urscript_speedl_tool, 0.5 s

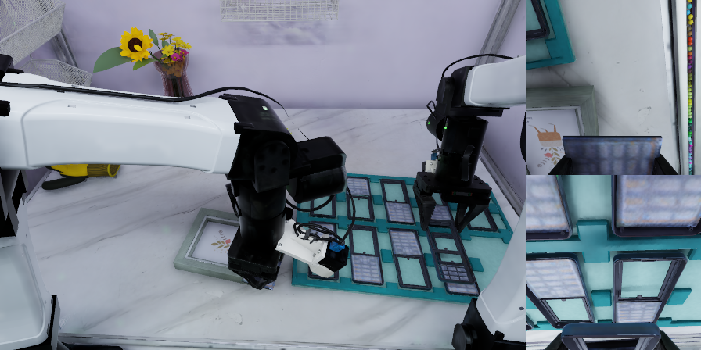R 317 489 384, -3 94 -35, 99 -2 -14, 53. L -10 449 276, -1 100 0, -29 -1 -96, 51. Camera 558, -2 68 73, 100 2 0

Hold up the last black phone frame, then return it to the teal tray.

speedl(in_tool([-0.026, -0.145, 0.008, 0.02, 0.00, 0.05]), a=5) # right
rq_move(148) # right
speedl(in_tool([0.003, 0.002, 0.001, 0.00, 0.00, 0.02]), a=5) # left
rq_move(127) # left
